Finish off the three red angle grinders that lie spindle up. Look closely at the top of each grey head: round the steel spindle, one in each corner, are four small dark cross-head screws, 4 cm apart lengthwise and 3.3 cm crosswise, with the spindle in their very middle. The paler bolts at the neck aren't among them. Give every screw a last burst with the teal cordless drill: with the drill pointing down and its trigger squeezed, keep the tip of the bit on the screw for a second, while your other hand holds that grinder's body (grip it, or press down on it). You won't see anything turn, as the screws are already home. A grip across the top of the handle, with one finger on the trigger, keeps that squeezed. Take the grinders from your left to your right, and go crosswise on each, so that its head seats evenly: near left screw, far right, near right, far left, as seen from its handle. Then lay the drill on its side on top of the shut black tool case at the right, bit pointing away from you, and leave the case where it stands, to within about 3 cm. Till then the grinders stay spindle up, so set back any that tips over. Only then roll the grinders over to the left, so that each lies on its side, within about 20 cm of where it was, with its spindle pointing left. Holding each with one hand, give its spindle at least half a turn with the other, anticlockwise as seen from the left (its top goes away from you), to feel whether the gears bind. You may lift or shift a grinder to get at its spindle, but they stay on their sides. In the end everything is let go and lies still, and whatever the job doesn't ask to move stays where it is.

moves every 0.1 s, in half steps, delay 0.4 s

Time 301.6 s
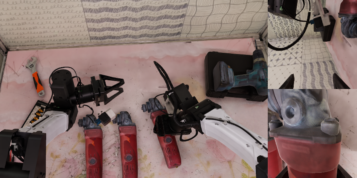C562 R523711321462592510592536518066 L489681349595508529491600503059

R517462487488502503490 L506504496
R517472489488502503490 L512508493498502500500
R508478496496500506490 L521514485496504500500
R500480504502500508490 L527518481496506500500
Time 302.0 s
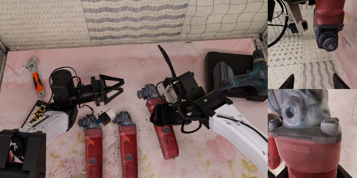C562 R519695325454588515588543521066 L489681349595508529491600503059

R491482510505498510490 L523520483496506502500
R489480511507498510490 L521520485496506502500
R489480511507498510490 L517516485
R491482514508498508490 L517518485496504502500
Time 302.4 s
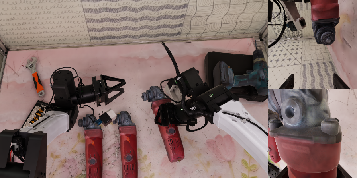C562 R523693322457590508589542515066 L490681348596508528491600502059

R491482512508498508490 L517518485
R491484514508500506490 L517518485496504502500
R491484512508498506490 L517520485496504502500
R493486510508498504490 L515520487
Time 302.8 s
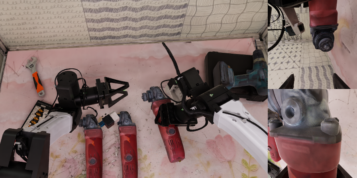C562 R523693322456589508589543515066 L493683346596509525491600501059

R496488506506498504490 L511518489
R498490504 L507516490
R500494502 L504512494
L504510494
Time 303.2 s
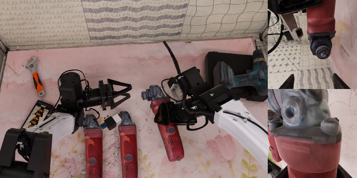C562 R522692323454588509588544516066 L495684345597509523491600500059

L504510496
L504510496
L504508496
L502504498
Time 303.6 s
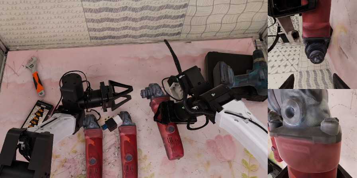C562 R522691323453587510587545517066 L496685344597509523491600499059

hold
hold
hold
hold
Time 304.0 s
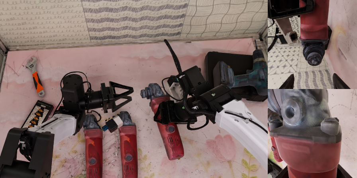C562 R522691323453587510587545517066 L496686343597510522490600497059

hold
hold
L522504501508502500500
L544508502516502501500
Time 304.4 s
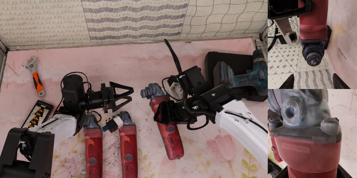C562 R522691323452587510587545517066 L496686343597510522490600498059

L556510505514502501500
L554504511510500501500
L537492518508498500500
L525482523508496498500
L513480521506496498500
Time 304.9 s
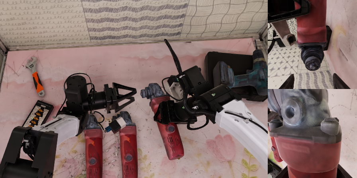C562 R522691323452587510587545518066 L500688343597510521490599501059

L507486516
L503488514
L503486512
L503486510
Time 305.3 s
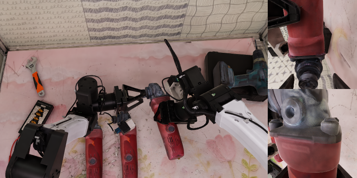C562 R522691323452587510587545518066 L506689343597510521489599504059

L503484510
L504488508
L502494504
hold
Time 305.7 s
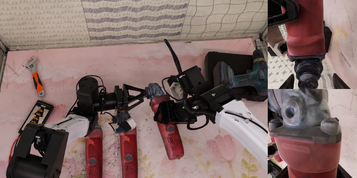C562 R522691323452587510587545518066 L507689343597510522488599504059

hold
L500500500500500500493
L500500500502500500493
hold
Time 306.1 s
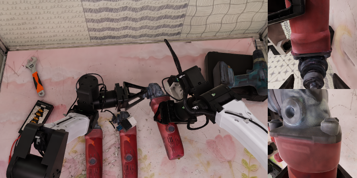C562 R522691323452587510587545518066 L507688345597509522489599505059

hold
hold
hold
L500500500500500500460
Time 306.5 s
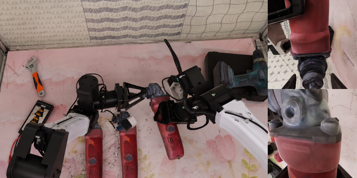C562 R522691323452587510587545518066 L507688345597509522489599505053

L500500500500500500460
L500500500500500500465
L500500500500500500471
L500500500500500500471
L500500500500500500471
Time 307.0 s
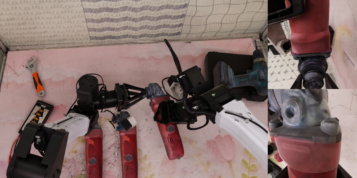C562 R522691323452587510587545518066 L507688345597509522489599505032

L500500500454496490490
L500500500409492479490
L500500500369490471490
L500500500350488466490
L500502500338486464490
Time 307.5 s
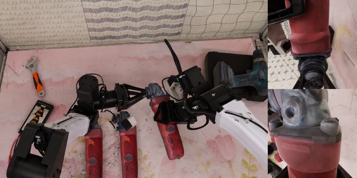C562 R522691323452587510587545518066 L507688345597509522490599504029

L500502500332486461490
L500502500330486461490
L500502500328486461490
L500502500328486461490
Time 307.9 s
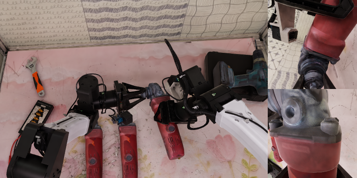C562 R522690323452587510587546518066 L507688345597509522503587452029

L500502500328486461490
L500502500328486461490
L500502500330486461490
L500502500330486461490
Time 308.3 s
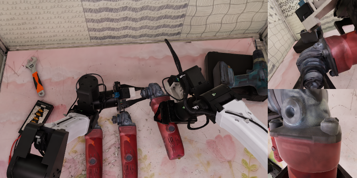C562 R522690323452587510587546518066 L507688345597509522519525405029

L500502500330486461490
L500502500330486461490
L500502498330486461490
L500502498330486461490
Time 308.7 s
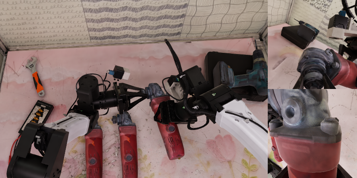C562 R522690323452587510587546518066 L507688345597508522523446419029

L500502500332486463490
L500502500377490474490
L500502498423494484490
L500502500458496492490
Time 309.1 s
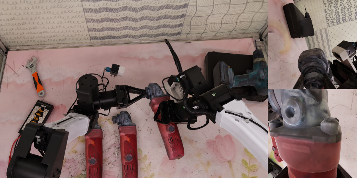C562 R522690323452587510587546518066 L507688345597508522512402485029

L500502500478498495490
L500502500488498497514
L500502498492500500513
L500502498496500500512
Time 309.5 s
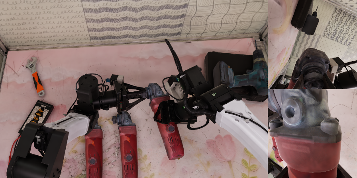C562 R522690323452587510587546517066 L507688345597508523499409540029

hold
R498500496
R496500496
R496500496 L492498498502500500512
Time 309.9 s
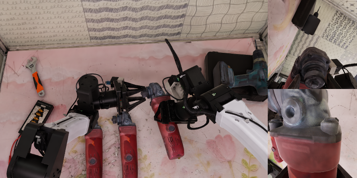C562 R522691324453587511588545517066 L507688345597509523497412548041

R496500496 L482498495502500500512
R498498496 L462496490502500500513
R498500496 L447496483502502500507
R498500496 L437488483
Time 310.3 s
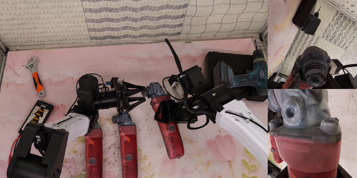C562 R522691324453588511588545517066 L507688345597509523497413548044

R498500496 L439476481508502500500
R498500496 L463464480512504499500
R498500496 L481462481512506499500
R498500496 L493468484510506499500
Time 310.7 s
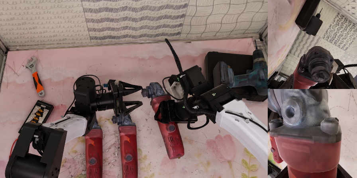C562 R522691324453588511588545517066 L503691344597510523497414551059

L495474486508504498500
L495474488508504498500
L495474488508504498500
L497474490508504498500
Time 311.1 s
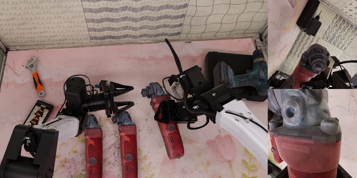C562 R522691324453587511588545517066 L497690344597510524497414551059

L496482494506502498500
L496494498
L496504500
L498504502
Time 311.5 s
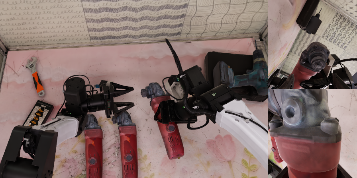C562 R522690324452587511587546517066 L497688342597509522497413549059

hold
hold
hold
hold
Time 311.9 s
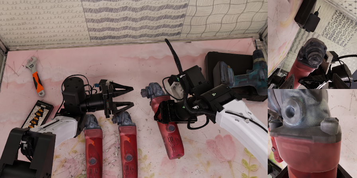C562 R522690324452587511587546517066 L497687341597509522497412548059

hold
hold
L500504502
L500504502
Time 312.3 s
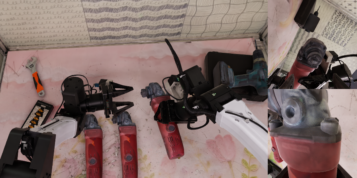C562 R522690324452587511587546517066 L497687341597508522497412547059

R508522508500512494490 L494500506500498500500
R513544517503522488490 L485498511500496500500
R515572519503530486490 L469490520502492500506
R517590523505532482490 L457482528504488500506
R513594525507528484490 L448474533506486500507
R509594528509522488490 L444466533510486501500
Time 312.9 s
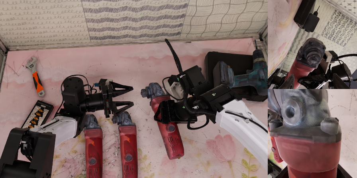C562 R522691324452587511588546516066 L497686342597508522497412547059

R502590534510516493490 L444456533512486501507
R502592534510512493490 L444448533514486501505
R502592530509510490490 L444442531516486499507
R507592524507508490490 L442442529516486501505
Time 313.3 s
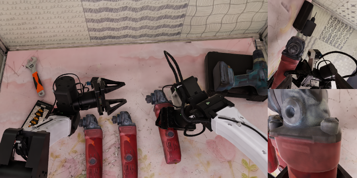C562 R525703322459590513591541506066 L489686346595508529494412546067

R515592513501508486490 L443444527516486501507
R522592503495508482490 L443442525516486501505
R528588495491508480490 L457448520514488501500
R533586488489508475490 L469454514512492501500
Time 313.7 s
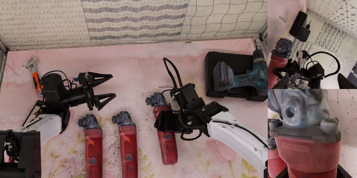C562 R524711324458589516591542505066 L479683350593507537490410543075

R535578484489508475490 L486460509510496501500
R537578482489508475490 L494464508510498501500
R537576482489508475517 L498466506510500501500
R537576482489508475517 L498464506510500501500
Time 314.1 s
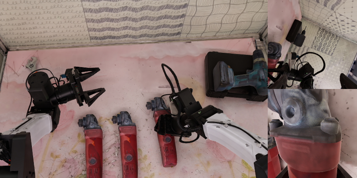C562 R525718323460590514592540504066 L470680354589506544487409539081

R537574482489508475515 L498466506510500501500
R548582466479510471500 L498466506510500501500
R556554463481510471500 L500470504508500500500
R562524461483510473500 L500478502
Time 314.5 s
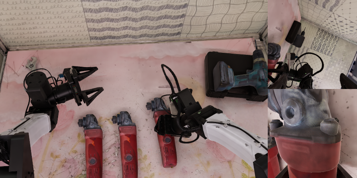C562 R524718324459590516591541505074 L469679354589506545486409538081

R566492463485508477500 L500490500
R568478461485508479500
R570490454479506475500 L500506500
R583518444470510468500 L500506500
